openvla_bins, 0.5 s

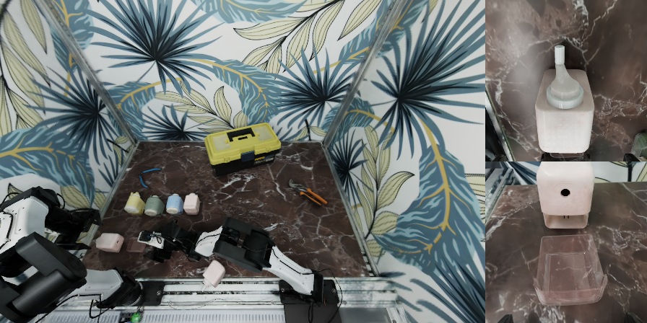R -364 329 724, -93 21 31, 3 -78 62, 76. L -526 261 647, 10 63 77, 2 -78 63, 77. Camera 801, 1 -62 -78

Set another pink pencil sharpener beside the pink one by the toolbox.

128 128 128 128 128 128 210 129 141 151 135 126 133 210
